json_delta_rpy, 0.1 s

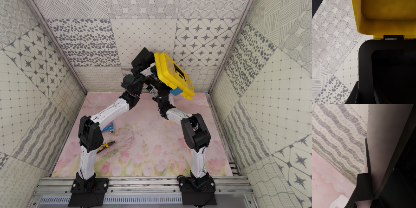R 561 -93 223, 98 14 -15, 21 -70 68, 17. L 537 -10 466, 89 -23 40, 19 -61 -77, 19. Camera -120 -70 884, 63 -1 -77, -1 -100 0

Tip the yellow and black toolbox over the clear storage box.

{"right": {"position": {"x": -0.1, "y": -0.4, "z": -7.1}, "rotation": {"roll": 0.5, "pitch": -1.1, "yaw": 0.1}, "grip": 0.00}, "left": {"position": {"x": -5.6, "y": -3.8, "z": -8.1}, "rotation": {"roll": 1.3, "pitch": -1.1, "yaw": 0.0}, "grip": 0.00}}
